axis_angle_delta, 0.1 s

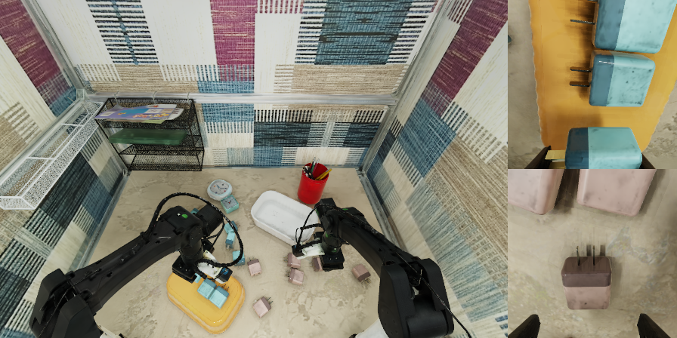R 277 -269 60, -1 -3 -100, 100 5 -1, 74. L 223 140 125, -4 4 -100, -89 46 5, 60. Camera -44 -18 840, 69 -2 -73, -2 -100 1

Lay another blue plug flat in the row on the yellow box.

right position: -0.3 0.1 0.3; rotation: 0.89 0.12 0.44 1.1; gripper: 7.5
left position: -0.7 0.3 0.1; rotation: -0.25 -0.17 -0.95 6.2; gripper: 2.0
